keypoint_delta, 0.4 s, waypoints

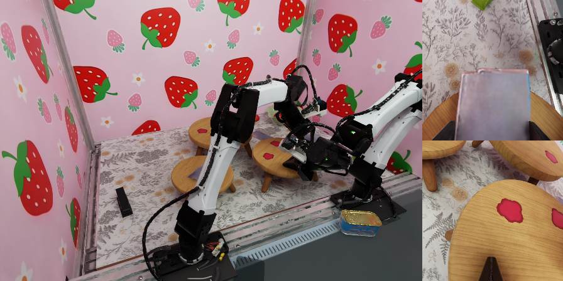R 254 489 667, -57 54 62, 47 -40 78, 0. L 342 439 775, 59 80 12, 20 0 -98, 68. Camera 612, 0 51 86, 100 1 0

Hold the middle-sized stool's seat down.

R501506499502507496501507496 L499518500498501510503502488
